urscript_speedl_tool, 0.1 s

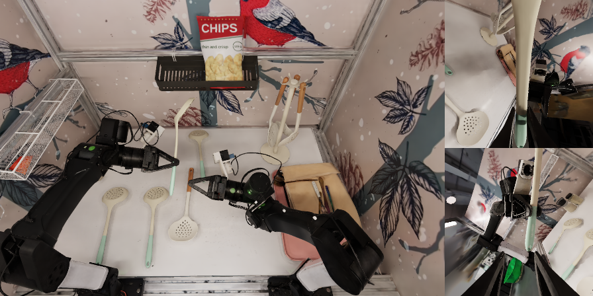R -86 573 339, -98 -20 9, -13 87 48, 46. L -149 560 403, 93 36 10, 37 -83 -43, 15. Camera 874, 0 77 64, 100 0 0

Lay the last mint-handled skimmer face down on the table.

speedl(in_tool([0.057, 0.074, 0.053, -0.33, 0.08, 0.14]), a=5) # right
rq_move(131) # right
speedl(in_tool([0.036, -0.092, 0.007, 0.33, 0.00, -0.12]), a=5) # left
rq_move(255) # left
